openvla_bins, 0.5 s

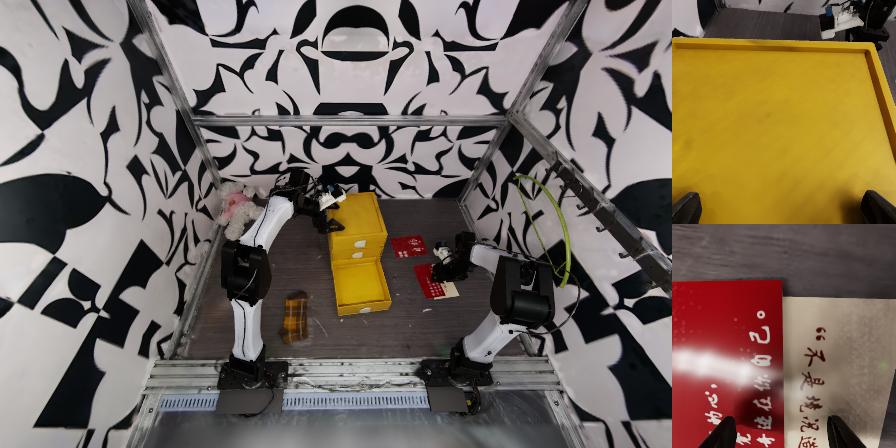R 399 208 967, -14 50 85, 98 -6 20, 50. L 8 -24 868, 82 24 52, 16 77 -61, 89. Camera 894, 2 -63 -78

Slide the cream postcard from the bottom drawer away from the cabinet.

113 128 128 128 128 128 142 128 128 128 128 128 128 255
